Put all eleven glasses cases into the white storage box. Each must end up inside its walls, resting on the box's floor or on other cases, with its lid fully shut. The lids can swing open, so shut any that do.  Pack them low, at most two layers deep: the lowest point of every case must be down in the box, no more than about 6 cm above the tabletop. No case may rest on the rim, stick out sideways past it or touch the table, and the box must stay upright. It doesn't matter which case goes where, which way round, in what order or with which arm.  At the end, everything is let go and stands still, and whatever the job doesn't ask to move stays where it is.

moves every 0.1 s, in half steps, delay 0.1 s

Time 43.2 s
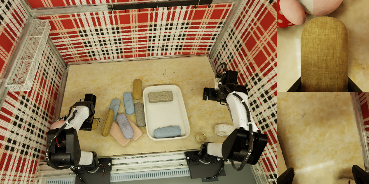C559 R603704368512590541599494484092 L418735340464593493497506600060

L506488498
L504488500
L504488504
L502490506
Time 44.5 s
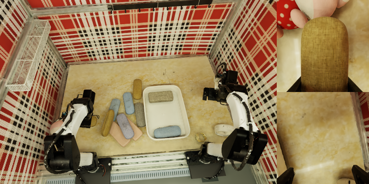C559 R603704368512590541599494484092 L419723342464593497497502600060

L535430484488528499490
L549450487486540499490
L558466493488548501490
L562488498488552501490
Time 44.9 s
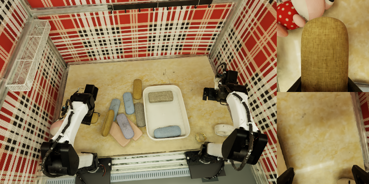C559 R603704368512590541599494484092 L426712342463593502511502599060

L564498502490554501490
L562500508492554502490
L563500512494556500490
L565500516496556500490
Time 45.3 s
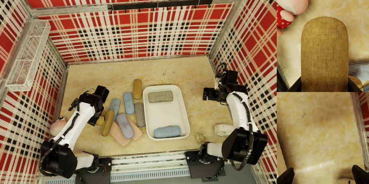C559 R603704368512590541599494484092 L437711342463593508538507592060

L567500520498558500490
L571502524500558498490
L573502526500558498490
L575502526500558498490
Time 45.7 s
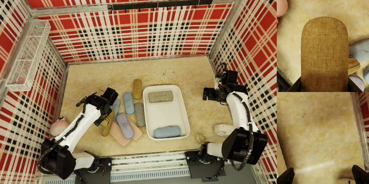C559 R603704368512590541599494484092 L448711342466593516562509578060

L576504528500558498490
L578508529498558498490
L578510529498558498490
L580508531500560498490
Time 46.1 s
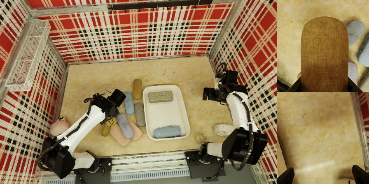C559 R603704368512590541599494484092 L459710343472593524581510557060

L582506531500560498490
L584506531500560498490
L586506531500560498490
L586506529500562498490
